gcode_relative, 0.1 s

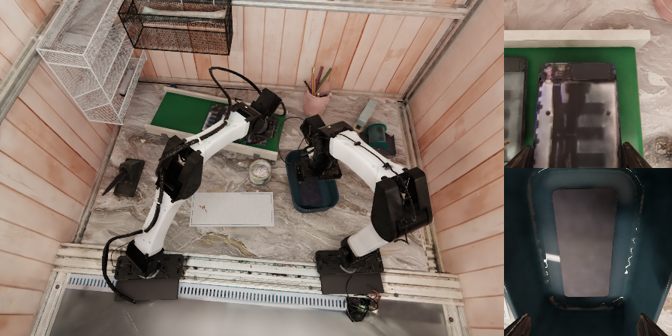R 247 -213 98, -1 0 -100, 6 -100 0, 87. L 456 -52 93, 50 -15 -85, -29 -96 0, 70. Camera -151 0 942, 46 -2 -89, -3 -100 0

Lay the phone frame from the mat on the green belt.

T1 G91 G1 X0.0 Y0.0 Z0.0 A0.0 B0.0 C0.0 S87.0
T2 G91 G1 X-0.4 Y0.0 Z0.1 A0.0 B0.0 C0.0 S56.9
